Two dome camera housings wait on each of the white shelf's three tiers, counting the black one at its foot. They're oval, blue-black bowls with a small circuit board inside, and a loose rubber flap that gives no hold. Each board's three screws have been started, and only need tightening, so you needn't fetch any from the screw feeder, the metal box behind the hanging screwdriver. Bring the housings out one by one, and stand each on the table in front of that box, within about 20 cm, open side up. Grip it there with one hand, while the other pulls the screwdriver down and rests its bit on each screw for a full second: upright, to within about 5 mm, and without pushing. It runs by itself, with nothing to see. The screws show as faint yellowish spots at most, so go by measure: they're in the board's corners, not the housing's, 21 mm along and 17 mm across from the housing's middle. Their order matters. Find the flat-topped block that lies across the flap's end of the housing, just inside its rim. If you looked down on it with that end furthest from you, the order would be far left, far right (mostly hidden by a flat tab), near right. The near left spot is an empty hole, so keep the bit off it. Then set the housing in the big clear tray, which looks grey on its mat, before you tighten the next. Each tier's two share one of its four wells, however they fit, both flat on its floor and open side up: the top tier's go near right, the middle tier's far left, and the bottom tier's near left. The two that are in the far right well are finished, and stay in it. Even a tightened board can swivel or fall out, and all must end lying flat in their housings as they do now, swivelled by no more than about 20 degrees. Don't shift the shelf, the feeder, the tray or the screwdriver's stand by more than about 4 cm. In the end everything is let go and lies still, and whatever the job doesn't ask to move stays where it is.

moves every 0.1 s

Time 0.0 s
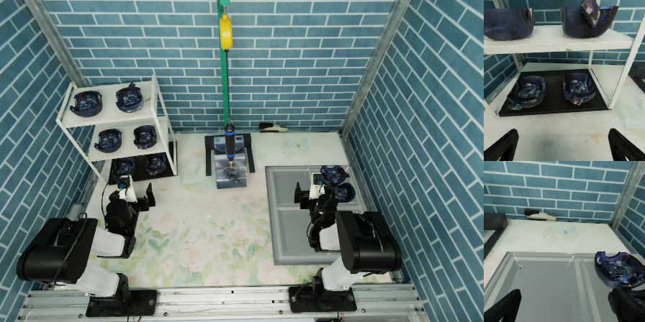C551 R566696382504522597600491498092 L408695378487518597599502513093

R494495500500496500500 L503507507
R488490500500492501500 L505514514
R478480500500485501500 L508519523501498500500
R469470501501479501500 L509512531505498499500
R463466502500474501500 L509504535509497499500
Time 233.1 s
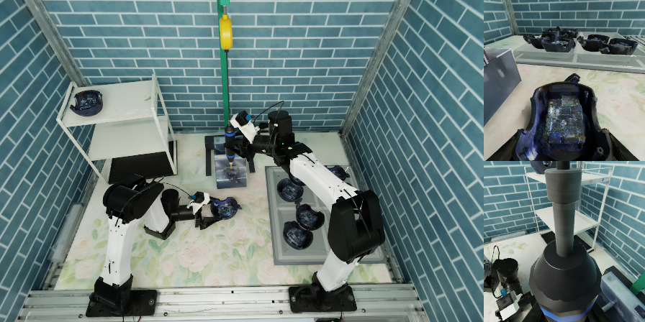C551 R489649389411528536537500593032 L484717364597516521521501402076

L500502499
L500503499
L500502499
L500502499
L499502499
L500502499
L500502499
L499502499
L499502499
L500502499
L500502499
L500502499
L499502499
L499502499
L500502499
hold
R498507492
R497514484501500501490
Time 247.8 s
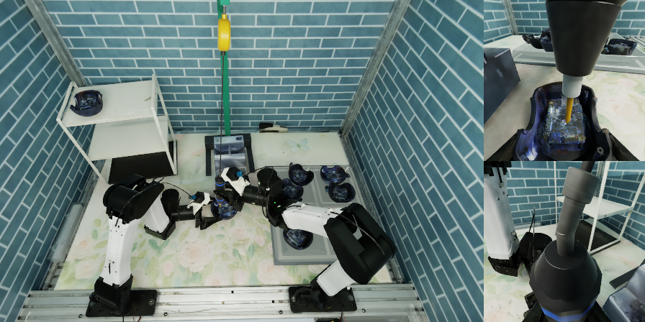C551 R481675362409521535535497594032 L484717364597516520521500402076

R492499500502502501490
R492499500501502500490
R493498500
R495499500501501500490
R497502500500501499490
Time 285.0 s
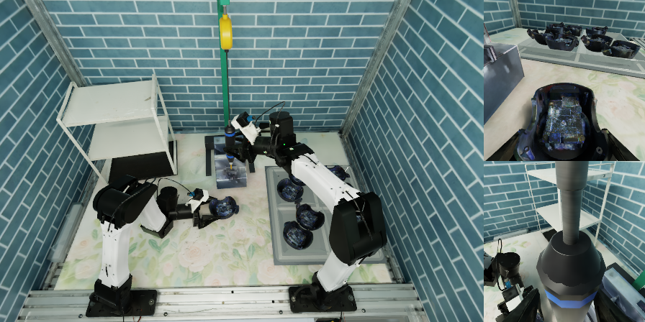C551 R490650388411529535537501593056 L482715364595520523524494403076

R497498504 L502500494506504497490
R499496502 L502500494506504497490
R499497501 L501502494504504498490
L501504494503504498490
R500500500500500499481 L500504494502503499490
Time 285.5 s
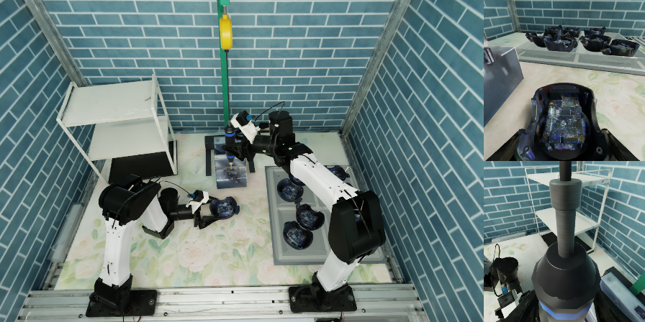C551 R489649389411527536537499593052 L483716364596517522523498403076

R500502500499500499481 L500503493
R500503499499500499490 L499503492
R500504499 L499503493
R501505499 L499503493
R501504499 L499503493
R501504499499500499482 L499503493
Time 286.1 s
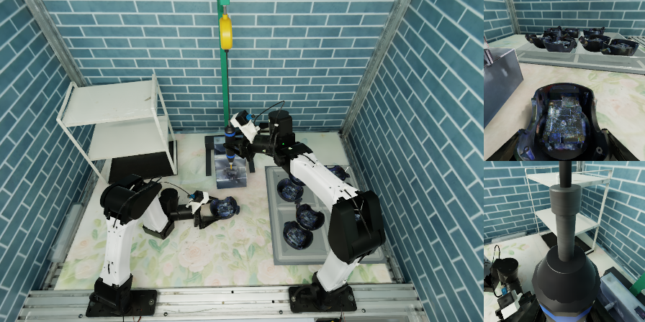C551 R489649389411527536537500593035 L483716364596516522522500402076

R501503499499500500482 L499503493
R500502500500500500488 L499502494
R501502500500500500489 L499502495
R501502500500500500489 L500502497
R500502500 L500502498
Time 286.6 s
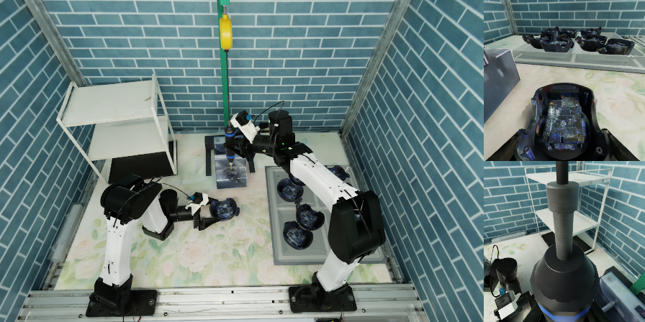C551 R489649389411527536537500593032 L483716363597516520521500402076

L500502499
L500502499
L500502499
L500502499
L500502499
L500502499
L500502499
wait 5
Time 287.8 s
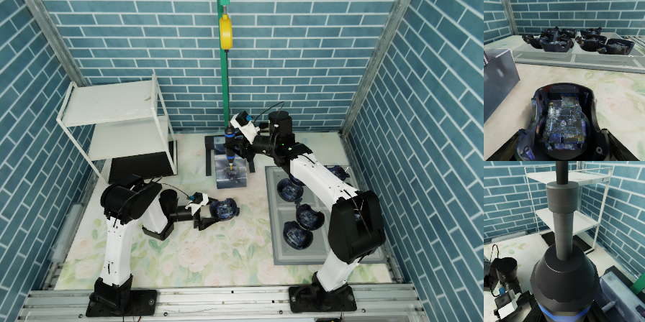C551 R489649389411528536537500593032 L483716363597516520521500402076

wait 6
R499506491
R497513482501500501490
R496520471502500502490
R494516464504500503490
R495507466506500504490
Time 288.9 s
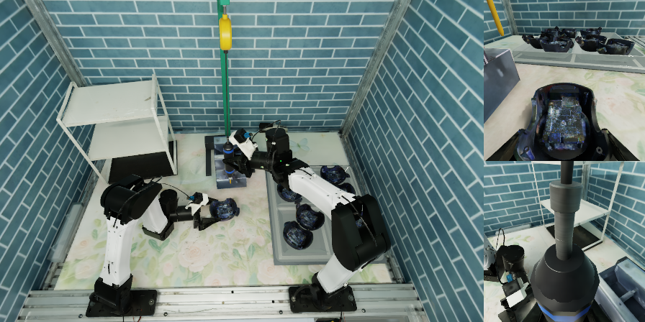C551 R488661380410529534536501593032 L483716363597516520521500402076

R495506471507501505490
R496507476506502505490
R496509480505502504490
R497508487505502504490
R499505492505502503490
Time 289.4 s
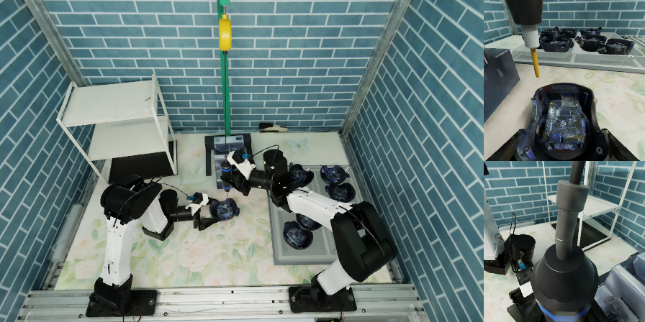C551 R486670371410525535536498593032 L483716363597516520521500402076

R500503495504501503490
R499502496503501503490
R498502496
R497504496
R498507497
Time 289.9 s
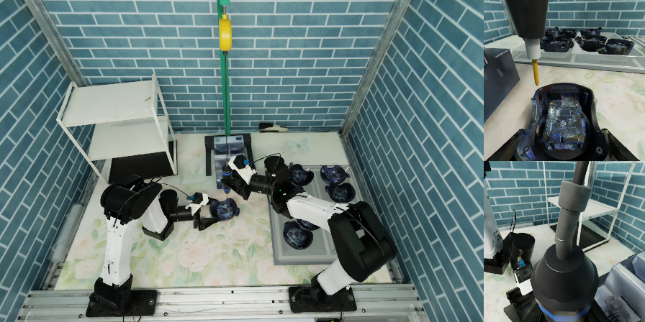C551 R487672370410522537537495593032 L483716363597516520521500402076

R498509498
R498511498
R498509498
R499506498
R499503498
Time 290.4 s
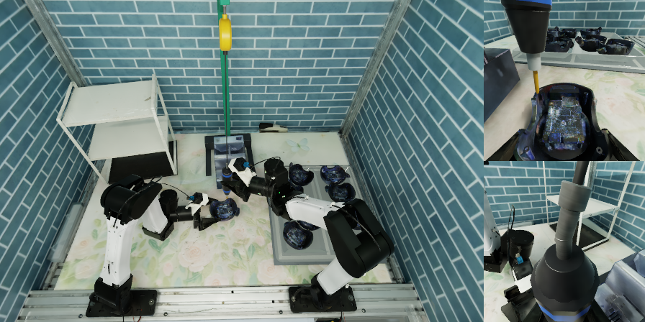C551 R486674370410521537537495593032 L483716363597516520521500402076

R499502498
R499502498
R499502498
R499502498
R499502498
R499502498
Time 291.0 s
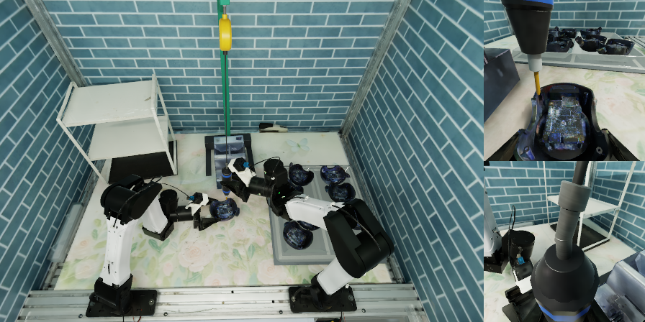C551 R486674370410521537537496593032 L483716363597516520521500402076

R500502499
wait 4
R500505499499500499490
R501508499
R501510499498500498490
R500508500
R500505500
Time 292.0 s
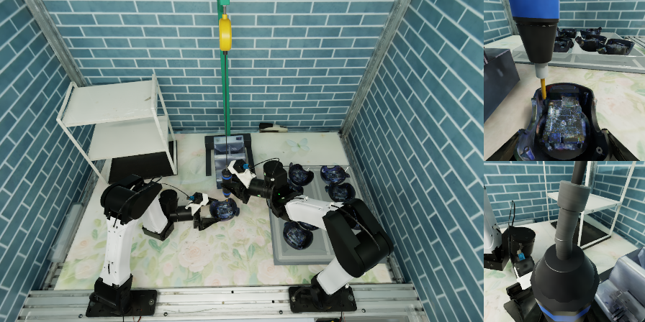C551 R486676369410523537537497593032 L483716363597516520521500402076

R500504500
R500503500
R500503500
R500503500
R500503500
R500502500
R500504499499499499490
R500506499498499499490
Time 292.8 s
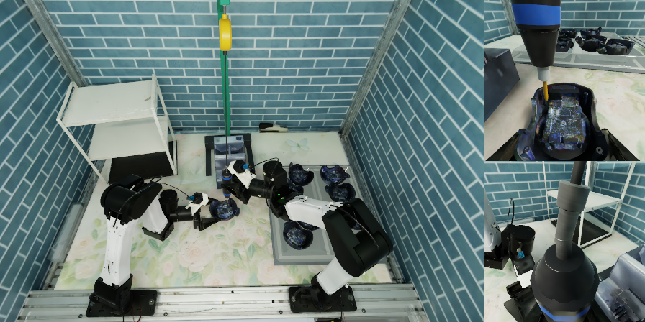C551 R486678369410524537537498593032 L483716363597516520521500402076

R501508498497499498490
R501508497496500498490
R501506497497499498490
R501503498
R501503498
R501503498
R501503498
R501503498
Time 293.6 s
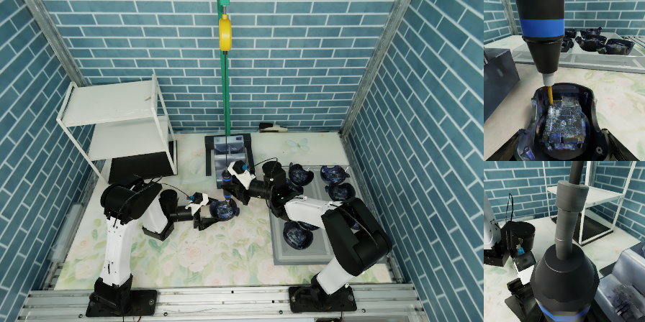C551 R487679369410526536537500593032 L483716363597516520521500402076

R501503498
R501503499
R501503499
R501503499
R501503499
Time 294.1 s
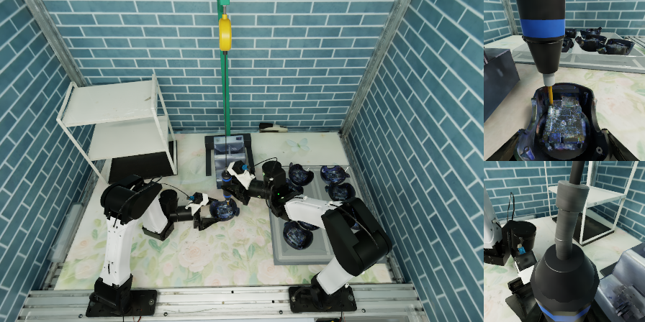C551 R486679369410526535536499593032 L483716363597516520521500402076

R501503499
R501502499
hold
R499490502504501503490
R497479505509501506490
R499474500511501507490
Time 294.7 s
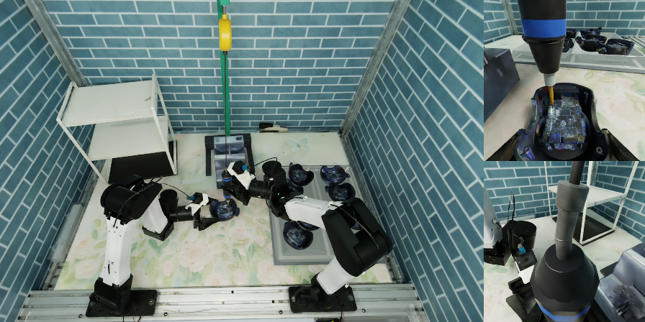C551 R486679369410526535536499593032 L483716363597516520521500402076

R500467495513501508490
R501470489511501507490
R501473488510501507490
R499477489509501506490
R498483493508501505490
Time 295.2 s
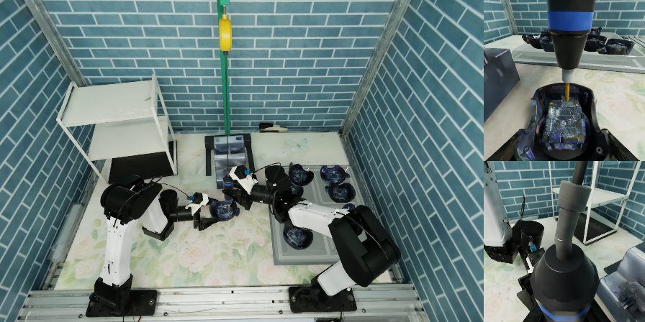C551 R488678364410526535536499593032 L483716363597516520521500402076

R498484496508501505490
R498484498507501504490
R498485497507501504490
R498486497507501504490
R498488498506501503490
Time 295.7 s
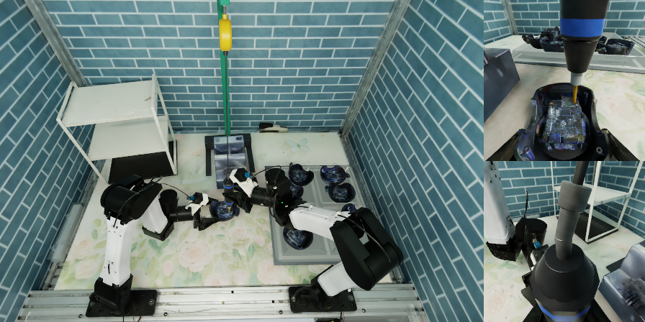C551 R488679362410526535536499593032 L483716363597516520521500402076

R498490499504501503490
R498490500504501503490
R498490500504501503490
R498490500504501503490
R498490500504501503490
R498490500504501503490
R498490501505501502490
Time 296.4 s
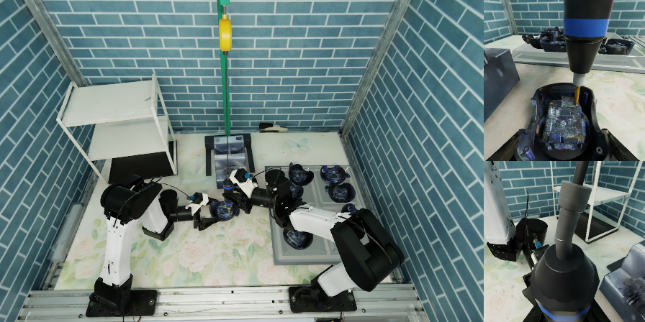C551 R488679361410526535536500593032 L483716363597516520521500402076

R498490502504500502490
R499490502504500502490
R499491502504500502490
R499491502504500502490
R500493502503500501490
